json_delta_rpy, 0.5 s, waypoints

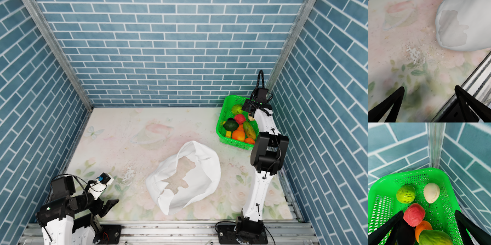R 593 -472 153, 66 -35 -67, -50 -87 -4, 94. L 134 252 112, 50 -44 -74, -66 -75 0, 94. Camera -115 -55 880, 64 -1 -77, 0 -100 1

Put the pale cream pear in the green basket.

{"right": {"position": {"x": -0.5, "y": 4.2, "z": 39.5}, "rotation": {"roll": -0.8, "pitch": -3.7, "yaw": 1.0}, "grip": 1.00}, "left": {"position": {"x": -0.1, "y": -0.1, "z": -0.1}, "grip": 1.00}}
